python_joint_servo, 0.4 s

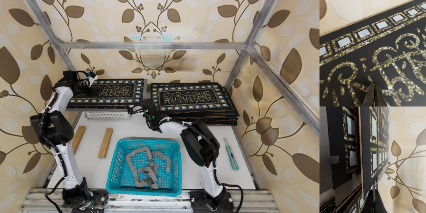R joints 40 120 82 20 20 -77, 491 43 178, 89 33 -31, 33 -2 94, 1. L joints 14 130 123 -45 30 31, 580 362 189, 64 -36 -68, -48 -88 1, 0. Camera -56 -58 798, 64 1 -77, 1 -100 -1
right.servo_j([0.705, 2.100, 1.427, 0.348, 0.344, -1.336])
right.gripper.move(0.001)
left.servo_j([0.250, 2.272, 2.155, -0.788, 0.522, 0.538])
left.gripper.move(0.000)

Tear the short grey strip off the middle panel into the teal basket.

right.servo_j([0.576, 1.991, 1.453, 0.213, 0.219, -1.382])
right.gripper.move(0.000)
left.servo_j([0.261, 2.278, 2.130, -0.772, 0.502, 0.544])
